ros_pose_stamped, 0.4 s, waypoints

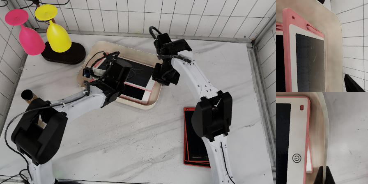R 443 -96 70, -1 8 -100, -26 -96 -8, 3. L 481 119 103, 80 17 -58, 60 -18 78, 71. Camera 14 -3 877, 43 1 -90, 5 -100 1
right_pose: {position: {x: 0.4428, y: -0.0956, z: 0.0696}, orientation: {x: -0.990, y: 0.133, z: 0.008, w: 0.039}}
right_gripper: {position: 0.0028}
left_pose: {position: {x: 0.4812, y: 0.1189, z: 0.1030}, orientation: {x: 0.660, y: 0.596, z: 0.396, w: 0.232}}
left_gripper: {position: 0.0707}

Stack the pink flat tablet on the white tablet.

right_pose: {position: {x: 0.4441, y: -0.0958, z: 0.0697}, orientation: {x: -0.989, y: 0.142, z: 0.001, w: 0.035}}
right_gripper: {position: 0.0000}
left_pose: {position: {x: 0.4871, y: 0.1212, z: 0.1270}, orientation: {x: 0.647, y: 0.589, z: 0.409, w: 0.260}}
left_gripper: {position: 0.0705}
